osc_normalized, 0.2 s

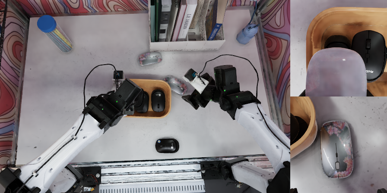R 324 -179 85, 37 45 -81, 77 -64 0, 84. L 279 101 126, 35 -2 -94, -5 -100 0, 57. Camera 131 17 834, 22 -1 -97, -4 -100 0

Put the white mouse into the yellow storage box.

[0.038, 0.056, -0.094, -0.011, 0.020, 0.041, -0.84, 0.037, 0.003, -0.069, 0.016, 0.013, 0.003, 0.65]
